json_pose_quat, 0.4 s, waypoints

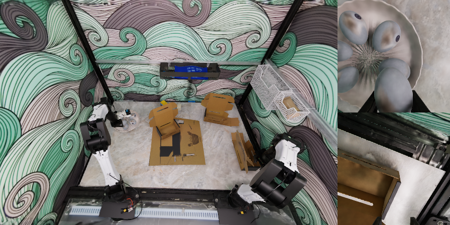R 163 -450 110, -2 2 -100, -92 -38 1, 39. L 436 408 80, 24 -21 -95, -87 -47 -11, 42. Camera -139 30 882, 65 4 -76, 5 -100 -1
{"right": {"position": [0.163, -0.450, 0.110], "rotation": [0.004, -0.831, 0.556, 0.015], "gripper": 0.039}, "left": {"position": [0.436, 0.408, 0.080], "rotation": [0.029, 0.844, -0.512, 0.159], "gripper": 0.042}}

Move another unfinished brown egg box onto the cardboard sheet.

{"right": {"position": [0.166, -0.449, 0.068], "rotation": [0.002, -0.706, 0.709, 0.005], "gripper": 0.040}, "left": {"position": [0.370, 0.271, 0.119], "rotation": [-0.035, 0.683, -0.696, 0.218], "gripper": 0.036}}
